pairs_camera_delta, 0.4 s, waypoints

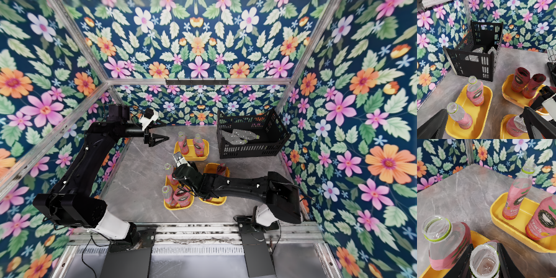R -144 133 670, -53 -29 80, 81 -47 36, 28. L -204 -37 605, 88 -1 48, 32 76 -57, 85. Camera 803, 0 -63 -78

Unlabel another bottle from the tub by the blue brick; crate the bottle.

R: position x=+2 y=-79 z=-96 rotation rx=+2.0 ry=-14.8 rz=-10.2 grip=-28 | L: position x=+0 y=+0 z=+2 rotation rx=+0.1 ry=-0.1 rz=+0.1 grip=+1
